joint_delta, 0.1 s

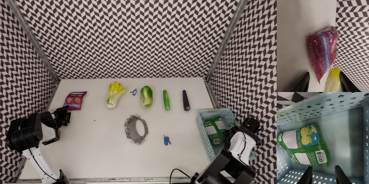R joints -47 75 48 -42 -5 50, 205 -502 86, 30 -21 -93, -94 7 -32, 37. L joints 23 116 38 56 30 -78, 445 406 33, 93 -14 -34, 33 -5 94, 54. Camera -109 -48 883, 64 0 -77, -1 -100 -1

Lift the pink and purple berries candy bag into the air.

R500501503496504498501 L499500500484498501501
